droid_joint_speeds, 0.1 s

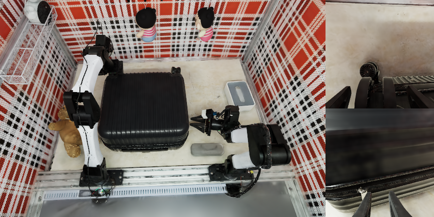R joints 0 81 11 37 -73 -32, 229 -142 112, 25 96 -14, 97 -25 0, 28. L joints -5 124 123 -65 1 -6, 510 256 179, 41 -5 -91, -1 -100 6, 78. Camera -166 17 930, 50 -1 -86, -4 -100 -1

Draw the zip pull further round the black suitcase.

[0.00, -0.04, 0.00, -0.10, 0.02, -0.04, 0.70, 0.00, 0.00, 0.00, 0.01, 0.00, 0.01, 0.13]
